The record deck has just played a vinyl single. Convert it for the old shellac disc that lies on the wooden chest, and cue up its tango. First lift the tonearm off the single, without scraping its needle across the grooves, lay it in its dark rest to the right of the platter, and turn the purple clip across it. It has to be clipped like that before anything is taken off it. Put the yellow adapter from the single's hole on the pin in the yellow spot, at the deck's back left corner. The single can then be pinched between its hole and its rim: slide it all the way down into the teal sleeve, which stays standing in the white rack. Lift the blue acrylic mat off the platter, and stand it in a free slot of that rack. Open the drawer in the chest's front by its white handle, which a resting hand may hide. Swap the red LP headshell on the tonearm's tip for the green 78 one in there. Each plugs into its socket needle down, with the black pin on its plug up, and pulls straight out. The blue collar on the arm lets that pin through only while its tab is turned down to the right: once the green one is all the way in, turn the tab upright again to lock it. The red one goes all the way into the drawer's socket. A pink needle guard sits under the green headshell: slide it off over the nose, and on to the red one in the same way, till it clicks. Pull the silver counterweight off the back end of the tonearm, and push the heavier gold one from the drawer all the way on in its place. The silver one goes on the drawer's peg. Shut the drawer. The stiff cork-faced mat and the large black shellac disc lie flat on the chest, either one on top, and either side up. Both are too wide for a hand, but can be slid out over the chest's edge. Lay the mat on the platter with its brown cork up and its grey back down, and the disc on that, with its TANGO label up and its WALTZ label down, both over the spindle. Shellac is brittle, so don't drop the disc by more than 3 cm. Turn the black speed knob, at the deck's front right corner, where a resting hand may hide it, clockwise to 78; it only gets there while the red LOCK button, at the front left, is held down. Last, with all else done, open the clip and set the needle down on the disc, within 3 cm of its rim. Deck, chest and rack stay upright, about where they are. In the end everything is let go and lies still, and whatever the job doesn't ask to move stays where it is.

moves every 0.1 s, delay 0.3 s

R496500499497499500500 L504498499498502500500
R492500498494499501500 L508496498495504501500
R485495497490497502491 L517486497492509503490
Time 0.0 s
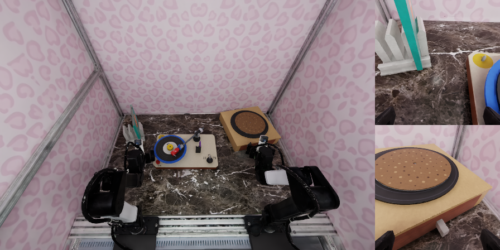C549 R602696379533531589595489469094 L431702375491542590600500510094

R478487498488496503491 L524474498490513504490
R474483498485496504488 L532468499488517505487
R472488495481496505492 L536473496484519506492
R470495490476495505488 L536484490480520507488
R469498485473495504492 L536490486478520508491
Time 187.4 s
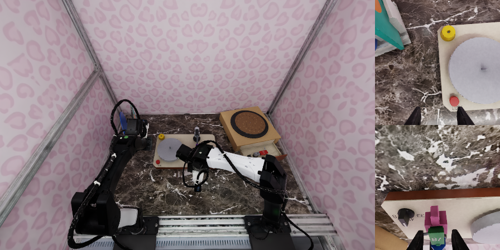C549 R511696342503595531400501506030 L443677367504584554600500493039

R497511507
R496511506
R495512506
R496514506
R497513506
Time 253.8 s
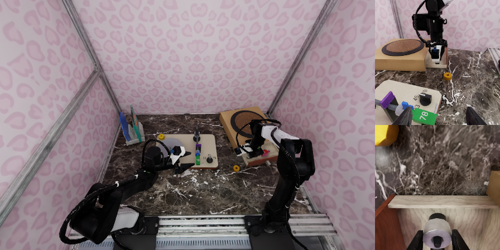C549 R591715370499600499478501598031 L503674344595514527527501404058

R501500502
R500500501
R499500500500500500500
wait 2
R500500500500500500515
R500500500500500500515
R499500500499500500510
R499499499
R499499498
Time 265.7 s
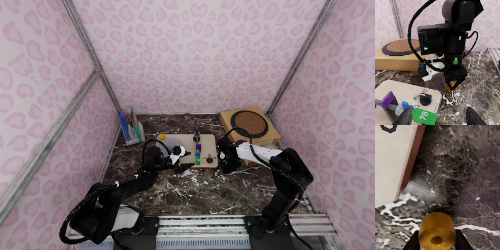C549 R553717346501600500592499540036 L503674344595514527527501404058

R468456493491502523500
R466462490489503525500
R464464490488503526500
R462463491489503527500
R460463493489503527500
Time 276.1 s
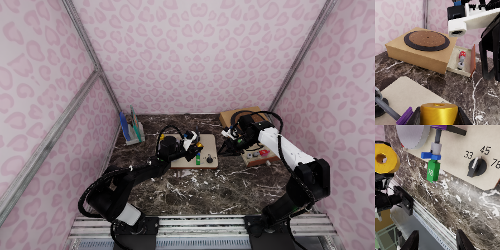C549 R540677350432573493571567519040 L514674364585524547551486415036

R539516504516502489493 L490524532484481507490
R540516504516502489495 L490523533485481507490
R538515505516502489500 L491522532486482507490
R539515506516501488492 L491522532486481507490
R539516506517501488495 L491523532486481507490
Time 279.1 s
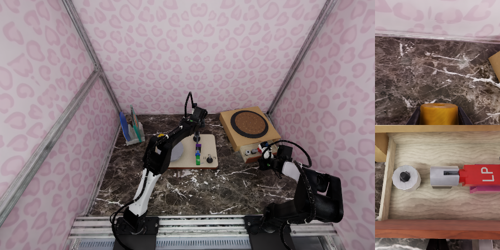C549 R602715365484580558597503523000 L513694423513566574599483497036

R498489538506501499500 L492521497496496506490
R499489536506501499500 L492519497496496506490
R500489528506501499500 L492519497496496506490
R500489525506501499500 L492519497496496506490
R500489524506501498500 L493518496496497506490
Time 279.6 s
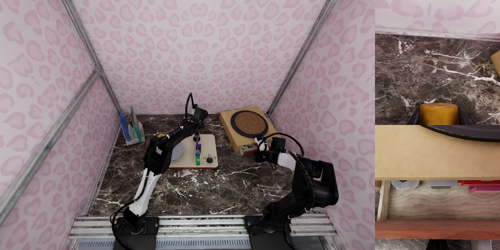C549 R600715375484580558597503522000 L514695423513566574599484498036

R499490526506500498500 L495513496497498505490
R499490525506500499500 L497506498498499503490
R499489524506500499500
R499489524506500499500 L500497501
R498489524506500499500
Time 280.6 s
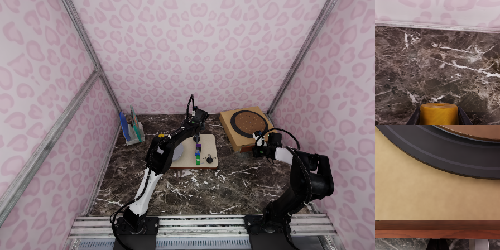C549 R599715382485579559597503522000 L512700422506570572599490501036

R499490517506500499500
R500490515506500499500
R501492511505500499500
R501495506
R500498503
hold
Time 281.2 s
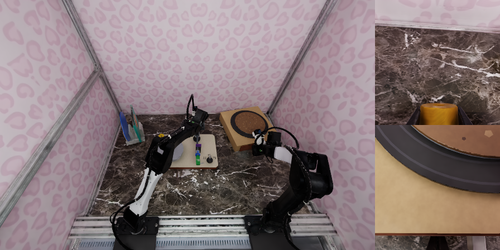C549 R599714385485578561598501522000 L512700422506570572599490501036

hold
L500502497499500500490
L500503494498501501490
L501504492497501502490
L501506490496501503490
L501505491496501502490
L501502493497501502490
L500500496
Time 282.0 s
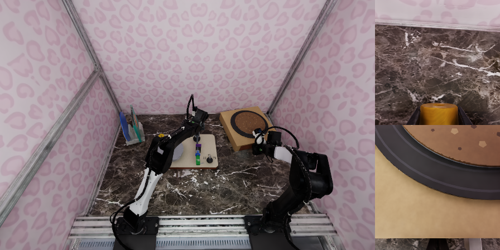C549 R599713386486577563598501522000 L511701421506570571600490501036

L500500496
L501501496
L500500496
L500499496
L500499495
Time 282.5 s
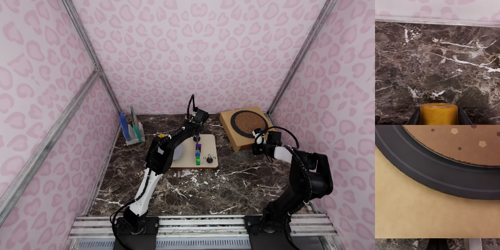C549 R599713386486577563598501522000 L512701420505572570600491501036

L500498496
L500497496
L500496495
L500495496
L500496494498501501490
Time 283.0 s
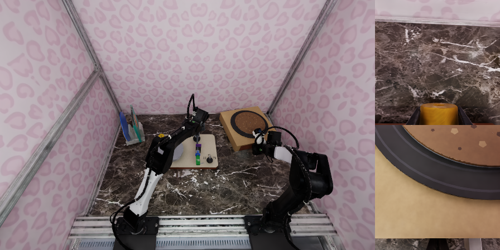C549 R599713386486577563598500522000 L512700420505572569600492501036

L500496493497501502490
L500498492497501502490
L500499492497501502490
L499499495
L499499495
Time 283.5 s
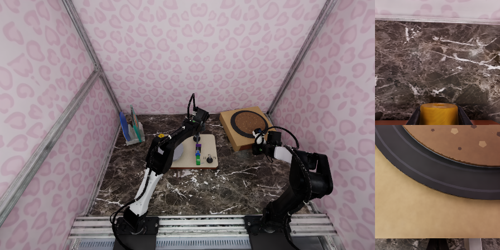C549 R599713386486577563598500522000 L512700419504573568600493501036

L499499496
L499499496
L499499496
L499499496
L499499497
L499499497
L499499497
L499499497
L499499498
L499499498
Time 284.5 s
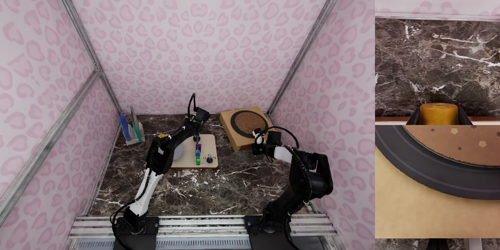C549 R599713386486577563598500522000 L512700418504574567600494501036

L499499498
hold
hold
hold
hold
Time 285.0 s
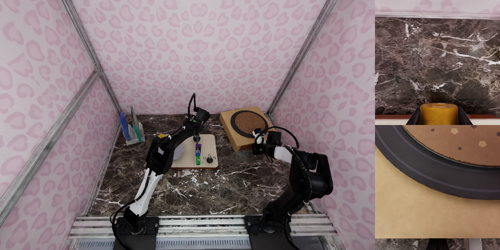C549 R599713386486577563598500522000 L512700417504575566600495500036

hold
R501496495500500500508 L500498500501499499508
R503493489 L500497500502499498500
R504480485499501499500 L500495499503499497500
R505468480 L500494500504499496500
R497462473493502499514 L500493497504498496500
R489465468487504498507 L500493495504498496500
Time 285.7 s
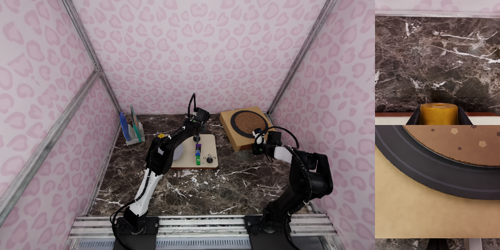C549 R599712386486576563598500522000 L512700417504575566600494500036

R489482467484504499500 L500493497503498497500
R478500461479505500500 L500493495503498498500
R473512456474508500500 L501493493503498498500
R475513458475507499505 L501494493502499499500
R475507459476508499509 L502497493
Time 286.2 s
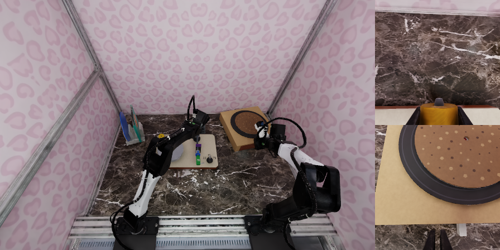C549 R596695385489575565598497521005 L512700414506574567600492500036

R477505458476510498507 L503499495502499499500
R480506460477509498500 L503500493501500499500
R477508458475509497505 L504502490
R478511455473510497505 L505505487498501501500
R482513457474509497500 L505506486497501501500
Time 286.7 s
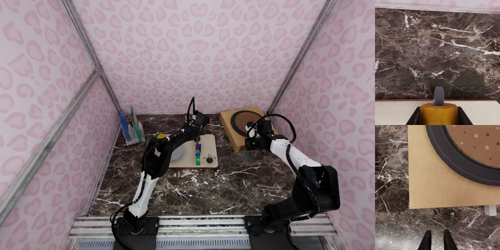C549 R582694378491587549598500517013 L512700411507574567600491500036

R481512454473509496506 L505506486497501502500
R482510454472510495506 L505506486497501502500
R483509456474509495500 L505506486496501502500
R487509457475508495505 L505506486496501502500
R494508457476508494505 L505506486496501502500
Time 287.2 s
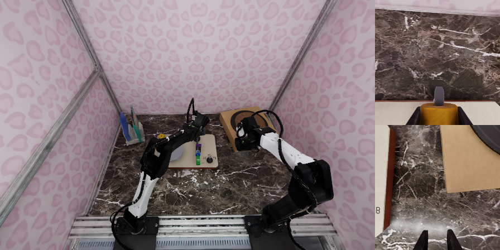C549 R568693371493594533599503511022 L512700411508573568599490500036

R496507460478507494500 L505506486496501502500
R498506462480506494500 L505506486496502502500
R503506465482505495500 L505506486496502502500
R505506468484504495500 L504505489497501502500
R505506470485504495500 L503504491498501502500
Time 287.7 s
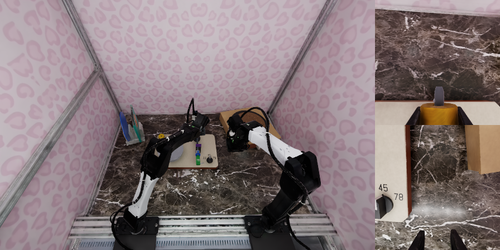C549 R557693366495598517600504505028 L512700411507573568599489500036

R504505471485503495500 L502503493
R505505472486502495500 L502503493498500502500
R509505473487502495500 L501502496499500502500
R511506474487501495500 L500500499500499501500
R512506475488501496500 L500500500
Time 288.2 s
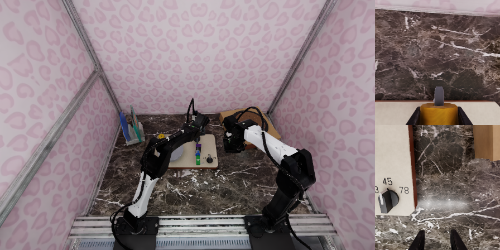C549 R554693363497599511600503501028 L512700411507573568599489500036

R512505476489500496500
R512505476489500496500
R512505476489500496500
R511505478490500496500
R510505481491500496500
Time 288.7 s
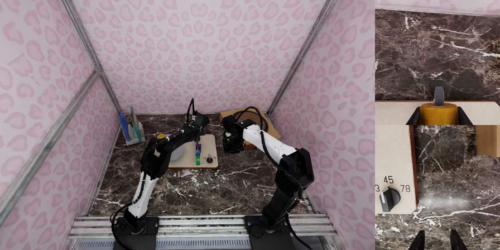C549 R553693362497600509600503500028 L512700411507573568599489500036

R509504485493500497500
R506504489495500498500
R504503494497500498500
R501501498
hold
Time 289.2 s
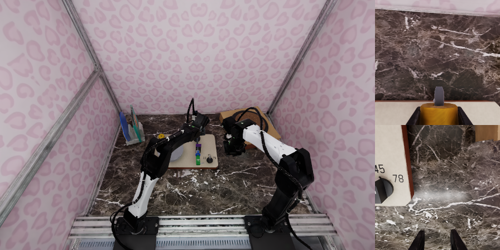C549 R555693358500600502600500500028 L512700411507573568599489500036

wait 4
L501501502
L501502504500500500500
L501501504
L501501504
L501502504500500500518
L501501504500499500518
L502501504501499499510
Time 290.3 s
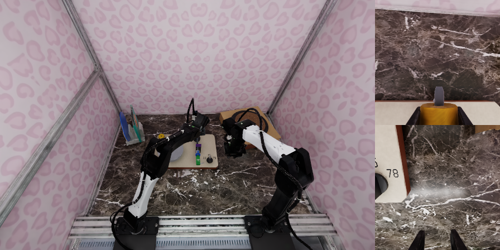C549 R556694356501600499600499500028 L512700411507573568599489500036

L502500506
L502500506
L502500505
L502502504
L501504503
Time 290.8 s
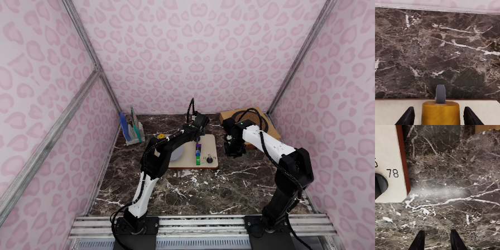C549 R556694356501600499600499500028 L511700410507573568600490500053

L500499499
L499494496499500501500
L498484491
L498473487
L496461483498501501500
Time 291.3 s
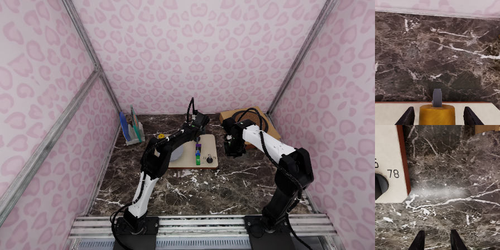C549 R555694357501600500600499500028 L512699411508572569599489501053

L495448480499502500500
L495443481500503499500
L485460475499508501495
L475483468496514503495
L471502466493516505495
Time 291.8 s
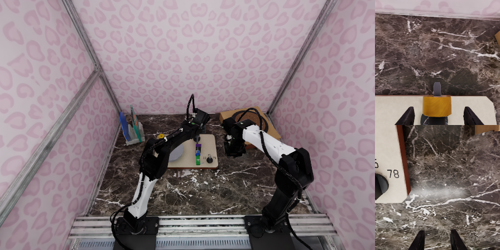C549 R556694357501600500600499500028 L512691409508573568599489500053

R496501500 L468510469493517506495
R493501501 L469510472495518505495
R491502502 L473508471496519505495
R481504503 L474504470496520504495
R472506504 L474502471497521504495
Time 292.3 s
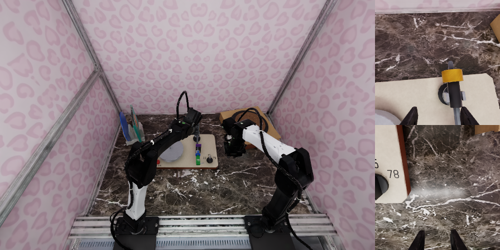C549 R555694357501600500600499500028 L502686399513577563599492489045

R469506505 L474505471497521504495
R465508506 L472507469496521504495
R463508507500502501500 L472509468496522504495
R463507506 L474510468496521504495
R465510505 L473511466495521505495
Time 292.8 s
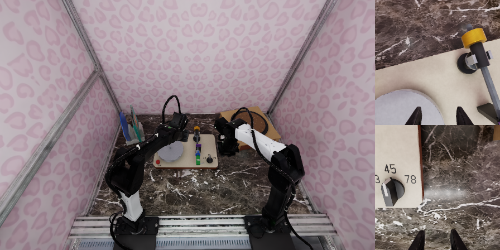C549 R547696359501600500600499502028 L489689389520581555596496472036

R468511504 L473512463494522505495
R472512504 L473514462493521505495
R482512501 L471515459492521505495
R491512499 L471516458492522505495
R496510498 L473516458492522505495
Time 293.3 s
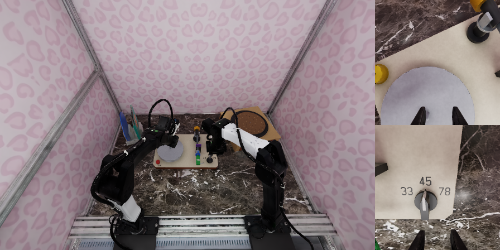C549 R533700362501600500600499501028 L476691381525584548589499454028

R498509497 L472517457492522505495
R500509495 L474517457491522505495
R500507494 L476517458491521504495
R500507494 L486513465492517502495
R500506494 L492517468493515501495
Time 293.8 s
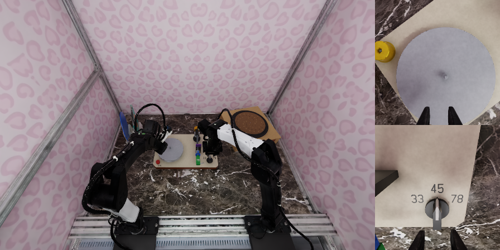C549 R529702364500600501600500500028 L462694372527588538579503439019

R501506494 L496519471494513500495
R500505495 L495521473494511500495
R499503496 L495518476494509499495
R499501498 L498514480496508499495
R499501498 L501514482496506498500
